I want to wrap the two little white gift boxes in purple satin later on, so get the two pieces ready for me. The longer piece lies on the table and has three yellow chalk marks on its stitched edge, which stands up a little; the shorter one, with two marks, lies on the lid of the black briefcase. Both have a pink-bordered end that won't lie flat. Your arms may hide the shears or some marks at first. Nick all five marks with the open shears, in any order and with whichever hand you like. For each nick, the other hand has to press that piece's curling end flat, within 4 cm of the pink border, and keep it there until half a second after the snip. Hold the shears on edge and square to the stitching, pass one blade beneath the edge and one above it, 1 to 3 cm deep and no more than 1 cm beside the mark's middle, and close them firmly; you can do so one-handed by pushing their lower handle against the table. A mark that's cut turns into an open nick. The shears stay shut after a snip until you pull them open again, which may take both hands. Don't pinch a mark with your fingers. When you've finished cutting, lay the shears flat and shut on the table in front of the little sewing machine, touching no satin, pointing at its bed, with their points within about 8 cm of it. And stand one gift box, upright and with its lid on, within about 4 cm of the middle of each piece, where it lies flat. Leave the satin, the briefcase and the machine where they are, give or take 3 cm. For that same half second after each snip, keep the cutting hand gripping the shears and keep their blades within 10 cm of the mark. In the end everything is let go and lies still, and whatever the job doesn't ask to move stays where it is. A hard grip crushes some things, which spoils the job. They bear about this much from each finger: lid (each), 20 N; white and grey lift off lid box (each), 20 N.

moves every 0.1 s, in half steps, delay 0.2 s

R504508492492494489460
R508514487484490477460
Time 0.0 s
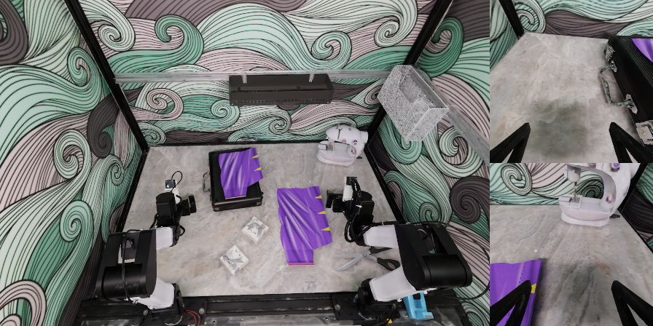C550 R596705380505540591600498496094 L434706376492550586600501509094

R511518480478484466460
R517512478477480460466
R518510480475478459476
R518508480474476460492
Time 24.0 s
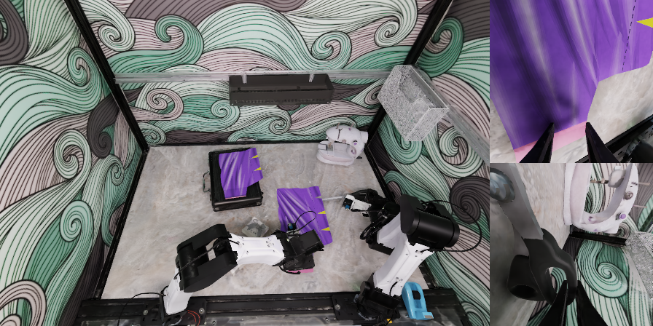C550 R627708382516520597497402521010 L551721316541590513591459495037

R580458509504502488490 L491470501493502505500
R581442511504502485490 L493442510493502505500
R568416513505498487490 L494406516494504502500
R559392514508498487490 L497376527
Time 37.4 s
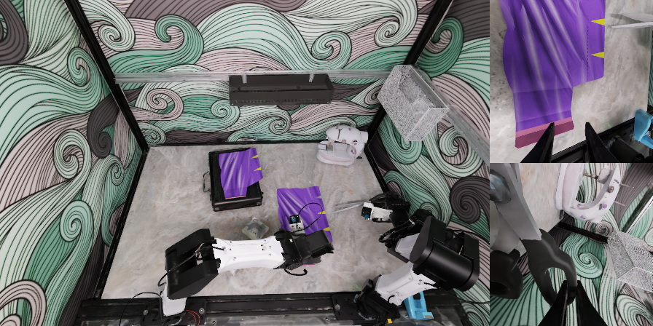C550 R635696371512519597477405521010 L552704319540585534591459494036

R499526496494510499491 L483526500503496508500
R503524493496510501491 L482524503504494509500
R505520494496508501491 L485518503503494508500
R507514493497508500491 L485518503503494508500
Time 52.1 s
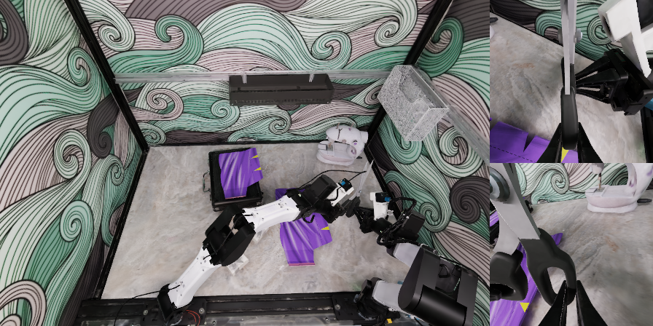C550 R603702359461538584592525531010 L588694352579559515533480408016

R499504498 L495504496
L497504495
L496502498
hold
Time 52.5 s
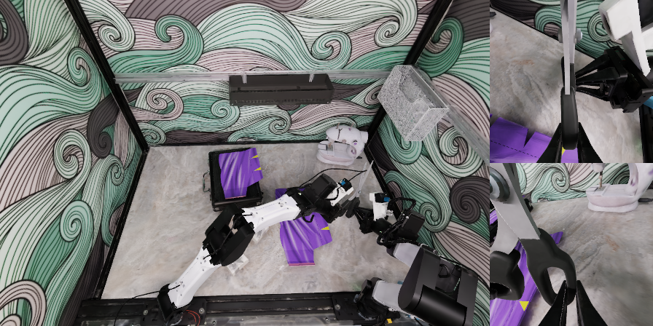C550 R603703359461539584592524531010 L587695351578561514533479408016

hold
hold
hold
L499500498501500502521
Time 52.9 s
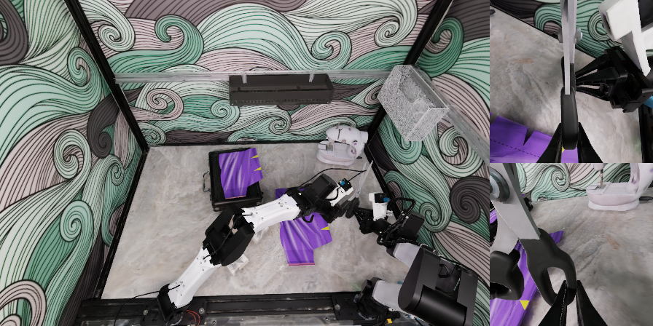C550 R602703359461539583592525531010 L587695351578561514534478408016

L500500500500500500521
L500500500500500500518
hold
hold
hold
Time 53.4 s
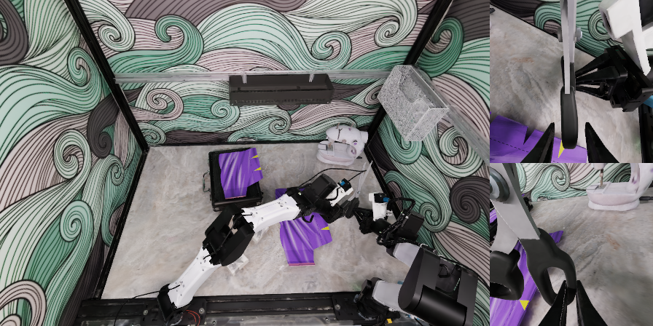C550 R602703359461539583592524531010 L587695351578562514534478408036

L483486497
L467474494
L444460491
L433458491
R525488511512504489491 L442484487489492505500
R551480520523508477491 L455516478476482512500
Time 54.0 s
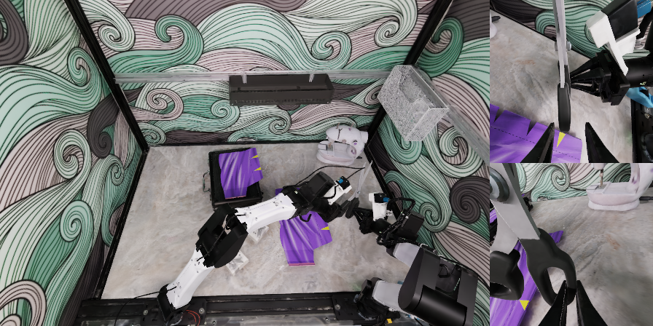C550 R602703359461539583592524531010 L581686349579559515533479408036

R567476526532510465491 L467546467467474516500
R577470526538510456491 L465568461461468521500
R577468522537508449491 L466572456459466522500
R577468519536510447491 L466566453461464521500
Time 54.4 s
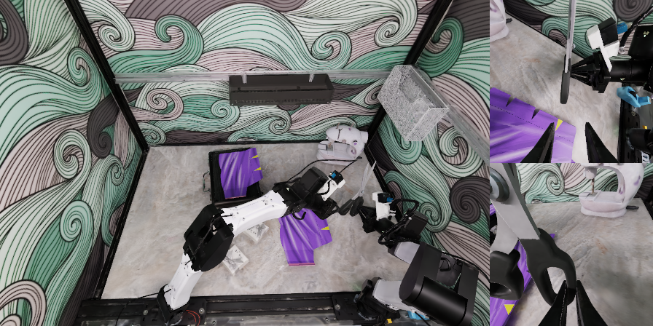C550 R610702362469535588595512529010 L575683347577562516541471414036

R581462514536512447491 L465562454462462519500
R587456512535514448491 L463564455463460521500
R591450507533516450491 L462566456465458523500
R591446504533518450491 L457566457467458523500
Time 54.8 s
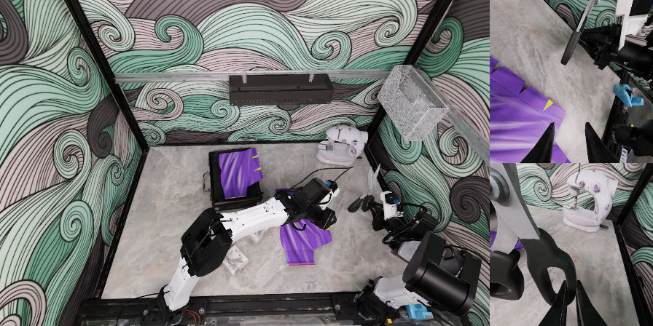C550 R620699364479527594596490525010 L573688340571569514553461425036

R580450502530514449491 L453564458467456523500
R569458500527512449491 L449558460469456522500
R544466500521500416491 L447552464473454521500
R526472501517490382491 L444548466475454520500
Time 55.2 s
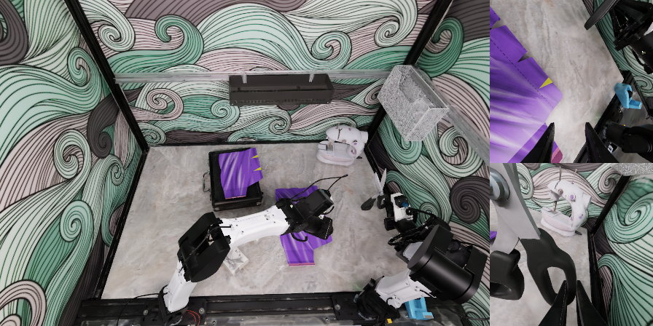C550 R634695363493518598593464513010 L568693332563577514569454444036

R514474502513484356491 L442548467476454522500
R511482502509482344491 L439548470478454521500
R510488500507482338491 L438554471479452522500
R510492500506482336491 L435558470480452524500
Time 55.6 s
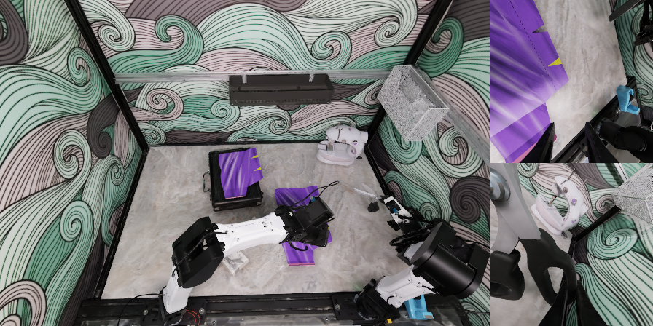C550 R635693363495514599556418514010 L562695326556581516580452463036

R513502494505490366491 L436560469480452524500
R515512490507496402491 L436560472485456523500
R514514488504500440491 L444554481488464521500
R497520490500502466491 L456554490493474517500
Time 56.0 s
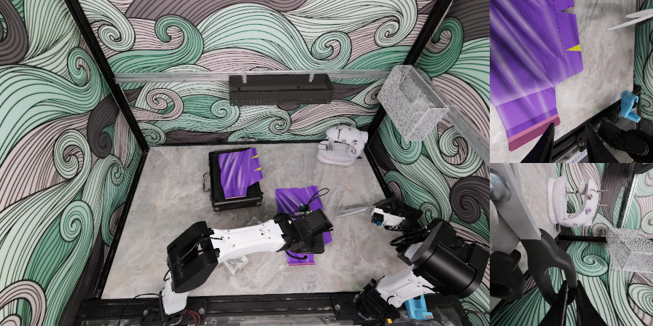C550 R636693363496514599496401514010 L557698321549586517587454481036

R488516494498502480491 L468554496498482514500
R485518496496502488491 L472556498500488514500
R489520498495504493491 L479550498501492512500
R489520498495504496491 L484546499503494510500
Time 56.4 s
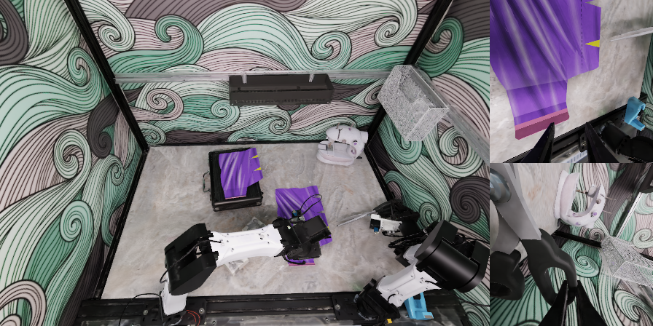C550 R635695362497514599476404513010 L553702319543588518590457493036

R489522498494504499491 L483548500503494510500
R489522498494506499491 L482552498501494512500
R489522498493506500491 L482554498501494512500
R496518498494506499491 L481550501501494512500
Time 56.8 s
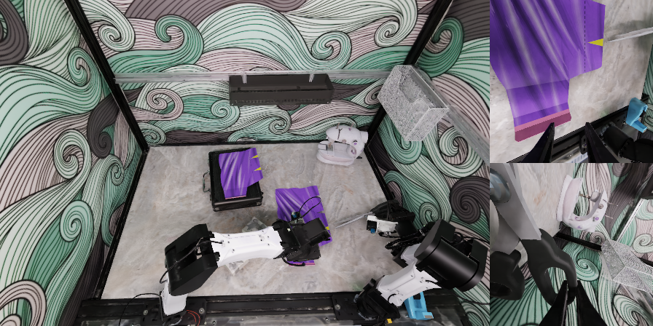C550 R633697362497516599475404514010 L553703318544588518590457493036

R502514496496506501491 L481548501502496513500
R504512495496506501491 L481546501502496513500
R502512496497506502491 L481546501502496513500
R502512496497506502491 L481546501502496513500
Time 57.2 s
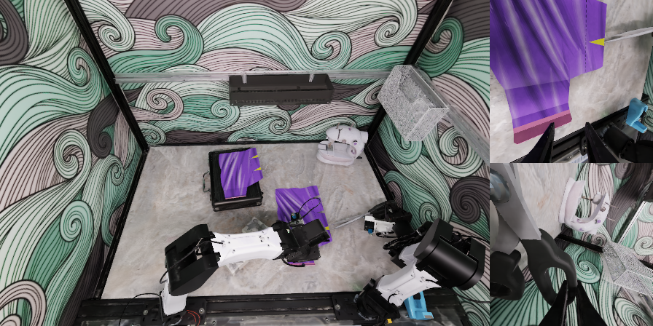C550 R632698363497517599474405516010 L553704318544588518590456494036

R502512496497506502491 L480546499502496513500
R502510496 L483542500499496513500
R500506497 L488534501500496510500
R500506500 L491522501500498507500
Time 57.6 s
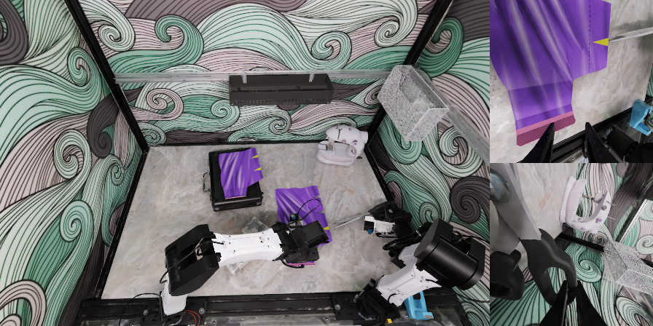C550 R632699362499518598475405517010 L552707318542589519591458494036

R500504500 L494510499
hold
hold
hold
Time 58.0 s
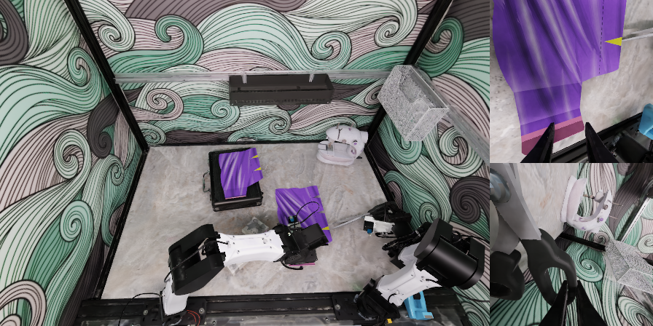C550 R632699362499518598476404517010 L551709318539590520592461495036

hold
R495504496 L498506497488504501500
R492508496 L497510495476510500500
R488510494 L498532487477510502500
R485512493 L501544484483508500500
R487512495 L507532485490508497500
R484510494497498500491 L507534483494506495500
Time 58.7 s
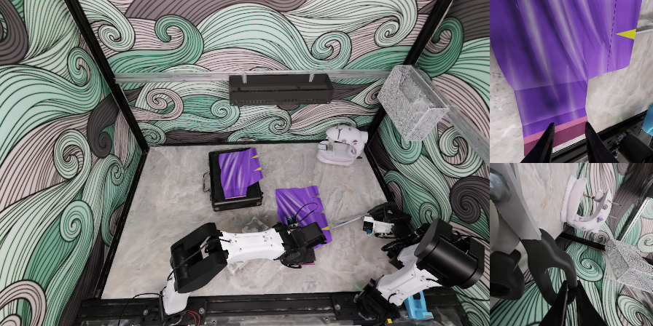C550 R631700361500517598477404517010 L550714317537592513593463497036

R482512496 L510530486497504495500
R480512497 L510526486497504495500
R479508495 L511524485497504495500
R480508497 L510522486497504495500
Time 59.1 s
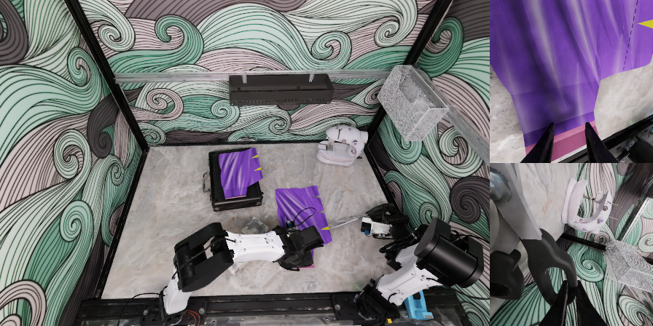C550 R630701361500518598478404517010 L549719316537592511593463496036

R482508496498500497491 L508520487497502495500
R484508494497500500491 L505520487
R485510493498500501491 L504522488
R490516493496502505491 L499522488
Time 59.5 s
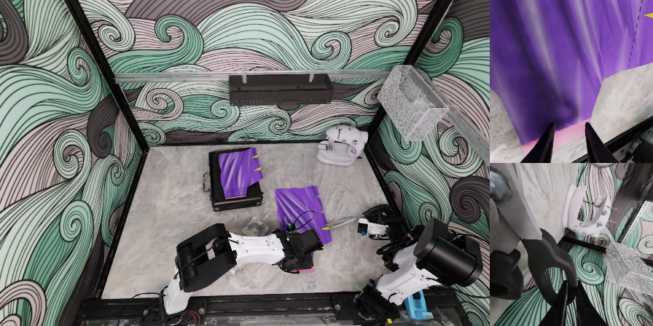C550 R626701361498518598479404517010 L551721315540591511592460495036

R493520493497502510491 L496522488495502503500
R495518493496502508491 L494522487495502503500
R497514495496500505491 L492522489493502505500
R498506497 L492522489493502505500
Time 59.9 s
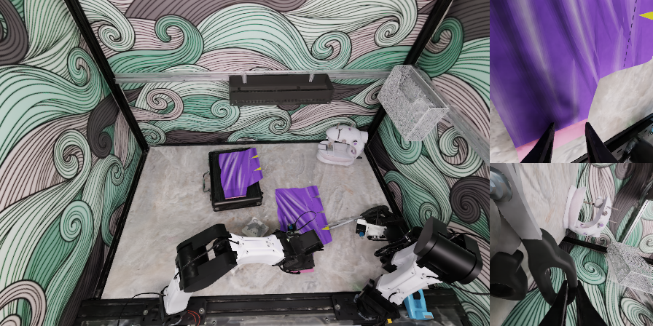C550 R625703360499519598483403518010 L551721315541590512591459495036

R498506497 L492522489493502505500
R499506498 L492522489495502506500
R499506498 L491520491496502505500
R499506498 L491520491496502505500
R499506498 L491520491496502505500
R499506498 L490520490495502506500
R500522493493502510491 L490522490495502506500
R500534490489502515491 L490520490495502506500
R499540488487502519491 L491520491495502506500
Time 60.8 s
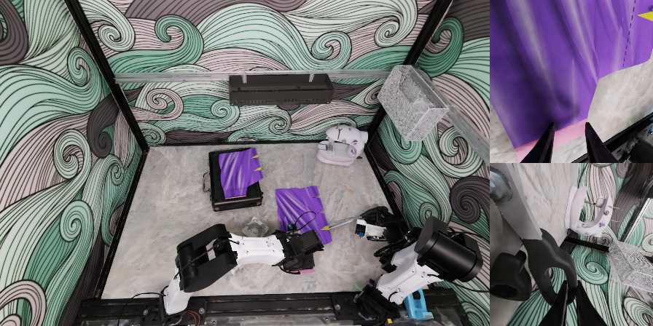C550 R625704360499519598483403518010 L551721315541590512591459495036

R496542488486502518491 L491520491496502505500
R492546486484502519491 L491520491496502505500
R491552484481502521491 L491520491496502505500
R491552484481502521491 L490520490495502506500
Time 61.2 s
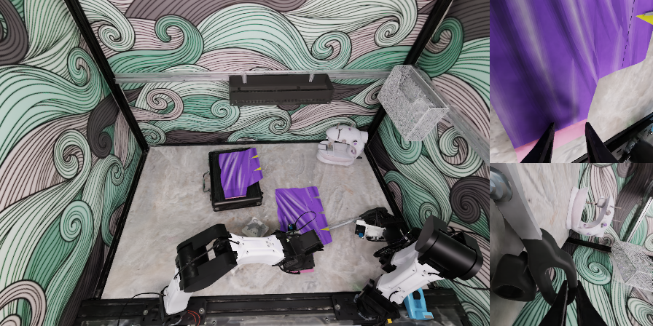C550 R625705359499520598485403519010 L552721315541590512591459495036

R490556483479502522491 L490522490495502506500
R488562479476504525491 L490520490495502506500
R487568478475504527491 L491520491496502505500
R485572476474504529491 L491520491496502505500
R484568477474502529491 L491520491495502506500
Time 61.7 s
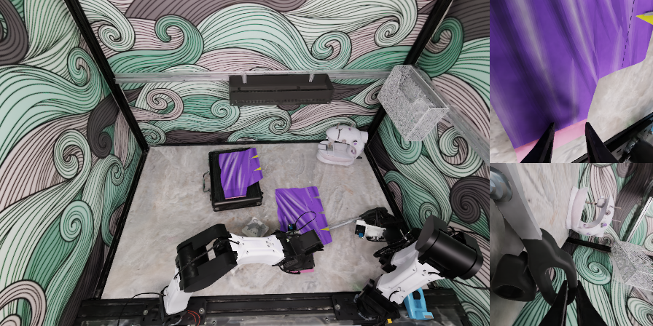C550 R625705359499519598485403519010 L552721315541590512591459495036

R485566479474502526491 L489520491495502506500
R488548484480500517490 L489520491495502506500
R488546484482500516490 L489520491495502506500
R488548484482500516490 L489522491495502506500
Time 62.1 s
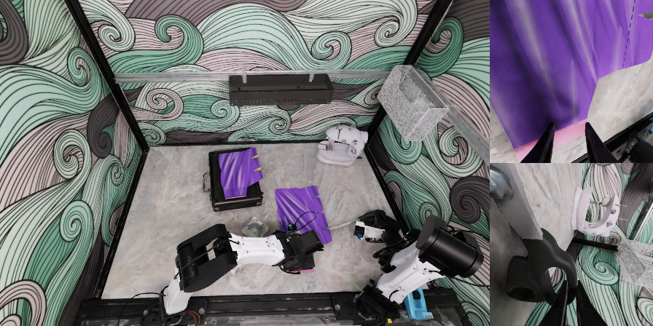C550 R625708358499523597491403523010 L552721315542590512591459495036

R488548484482500516490 L489520491495502506500
R488548484480500517490 L489520491495502506500
R488548484480500517490 L489520491495502506500
R488548484482500516490 L489522491495502506500
R490546485482500516491 L489520491495502506500
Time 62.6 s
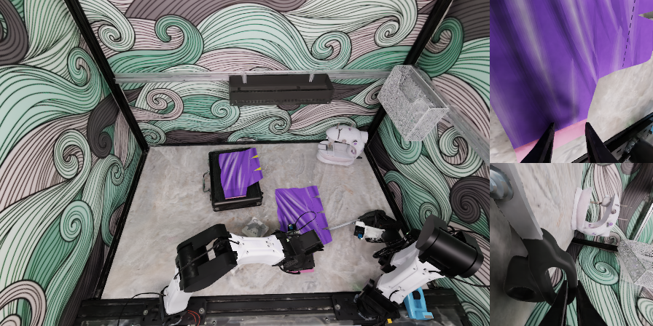C550 R625708358499523597491403523010 L552721315542590512591459495036

R490548485483500517490 L489520491495502506500
R504524495493500510490 L490520493495502506500
R519498506504500502490 L490518493495502506500
R519500506 L490518493495502506500
R539494509503500500490 L489510495495502506500
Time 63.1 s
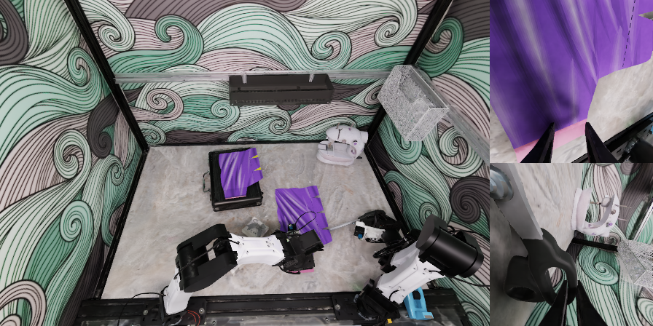C550 R625708358498522597491403522010 L552721315542590512591459495036

R555488512502502499490 L490498500495502506500
R575472516500502497490 L490470507495502506500
R577456519501500494490 L490440514496502505500
R570432516 L493404522
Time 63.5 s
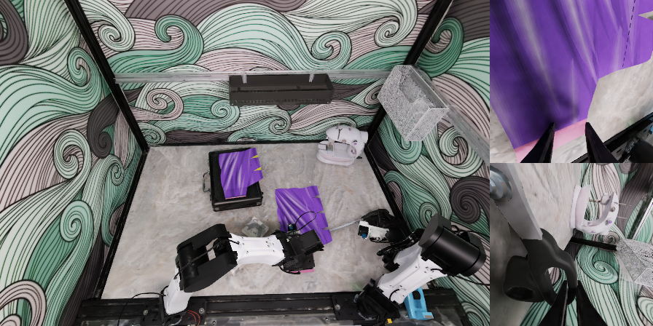C550 R631707360499522598490403522010 L551720315541591511591459495036

R559418514 L496374532
R528428515503496525491 L498366543507508490500
R503444515500498544491 L497370544513514481500
R483458514497500561491 L491386543519518479500
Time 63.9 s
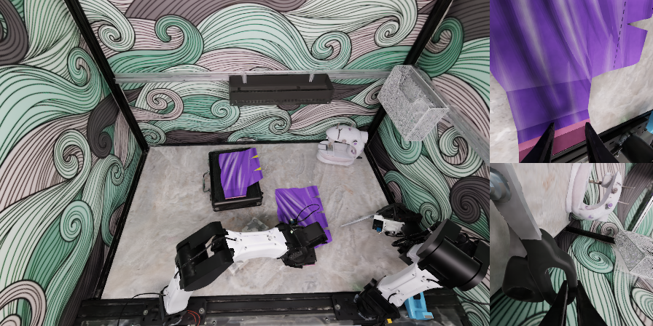C550 R642699362502522598483404522010 L551713317537592509593463496036

R478458518499502567491 L498394546523522477500
R470452524500502569491 L503404549526522474500
R469454525499504567491 L507408551529524472500
R460460523496506567491 L511414554534524471500
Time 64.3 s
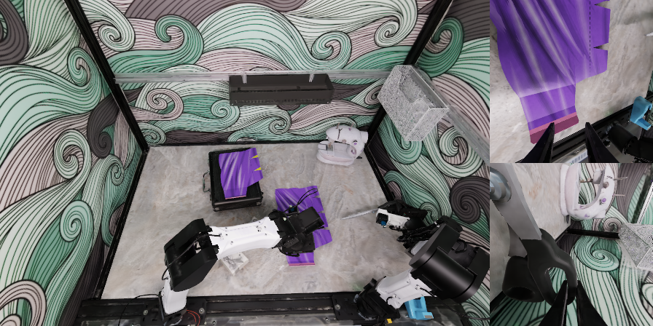C550 R639695363498526597507404526010 L550701324543589513590458487036

R456464524496508567491 L512420555536524472500
R449472524493510566491 L516426557536524472500
R443478523490510566491 L516430560538522471500
R436484521488510565491 L518432563538522471500
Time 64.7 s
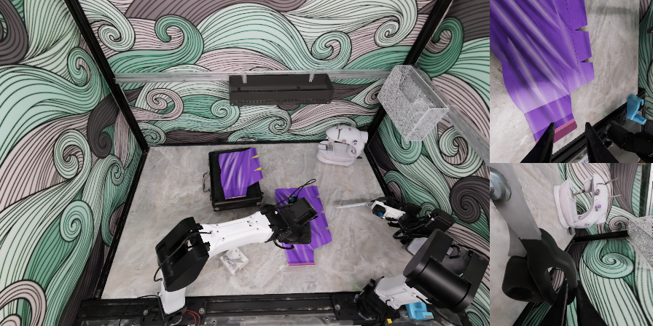C550 R632694366492529595529409530010 L549697330550584519586455475036

R431490520486510566491 L518432563538524468500
R428494519483512566491 L521428564540524467500
R427496518481514567491 L521428564539524465500
R427492518479514567491 L521424561539526465500
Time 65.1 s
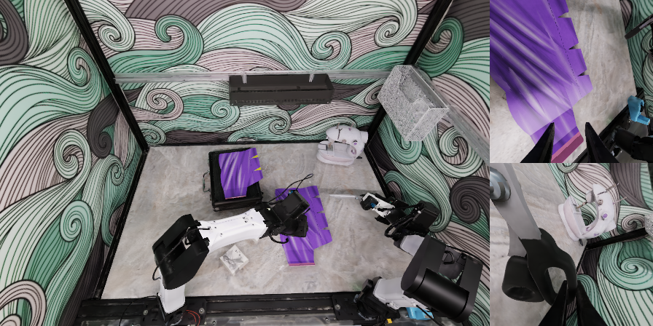C550 R621695369485535593551422537010 L549697338557579524580453463036

R430488518479516564491 L522422563539526465500
R432480519479516564491 L523424560539526465500
R436472524478518562491 L523428557539526465500
R441460527480518561491 L527434555538526468500
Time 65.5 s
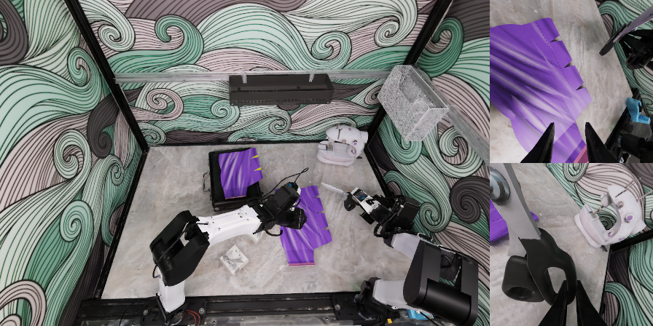C550 R607700370477543587569444546010 L550695346567569527572451450036

R444448532481520560491 L528440554540526469500
R446444531483520559491 L531446551541526471500
R448446530481522560491 L536446551541526471500
R451448528481522560491 L539446548544524472500
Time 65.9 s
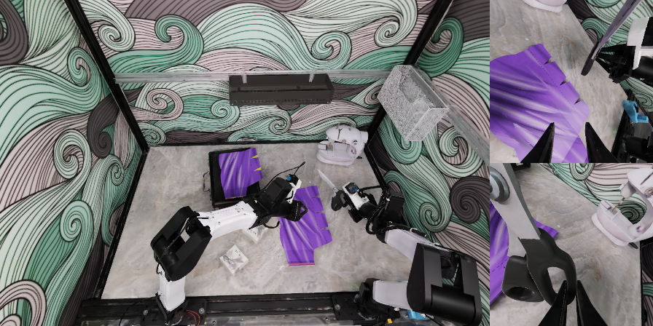C550 R595701371469552580583473549010 L552692354577557529560452437036

R454450528481522560491 L545444549544522472500
R455452527478522559491 L549440548548522471500
R455456527477522558491 L553434551550520470500
R469454525486518546491 L559432549542516473500
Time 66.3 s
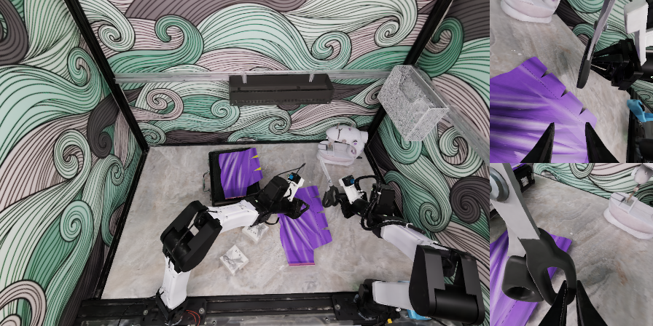C550 R587701372463555575590500544010 L556696359582550528552456426036

R483454524496514532491 L562430542534510476500
R493452525503510522491 L558430537527508479500
R494450526509506516491 L544432528523506481500
R496448530512504514491 L538440522520504483500
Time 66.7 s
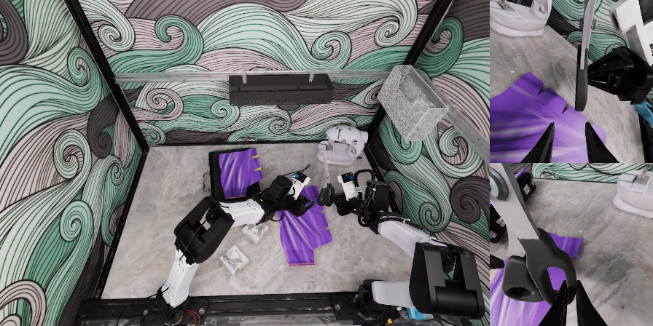C550 R584702372461558571591515538010 L562697363585544529546461420036

R495446531514504512491 L536444516517504486500
R495450528513502511491 L537446518517504486500
R494464519511500509491 L534446517517504486500
R494478509509498506491 L531446520515502487500
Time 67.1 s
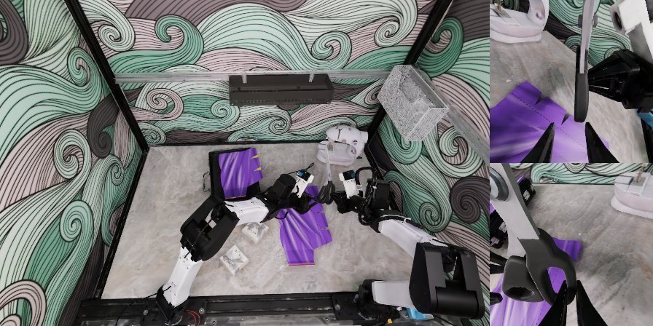C550 R584698374461556573592519535010 L567697365587541528545462419036

R495490503505498504491 L531448520515502487500
R498494501 L531446520515502487500
L524448517514502488500
L518448514514500488500
